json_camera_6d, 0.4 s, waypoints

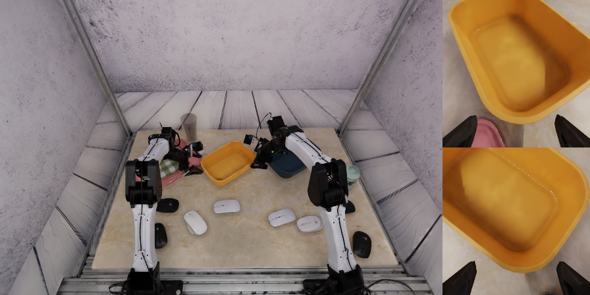R 154 47 1026, -51 41 75, 28 -75 60, 86. L -100 75 1032, 77 35 54, 10 76 -64, 84. Camera 885, -1 -66 -75
{"right": {"position": [0.154, 0.047, 1.026], "rotation": [-0.813, -0.517, -0.267, 0.279, -0.750, 0.599], "gripper": 0.086}, "left": {"position": [-0.100, 0.075, 1.032], "rotation": [0.635, -0.548, -0.545, 0.104, 0.760, -0.642], "gripper": 0.084}}

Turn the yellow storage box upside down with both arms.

{"right": {"position": [0.142, 0.059, 1.043], "rotation": [-0.816, -0.522, -0.250, 0.273, -0.729, 0.628], "gripper": 0.086}, "left": {"position": [-0.085, 0.074, 1.032], "rotation": [0.635, -0.545, -0.547, 0.103, 0.762, -0.640], "gripper": 0.084}}
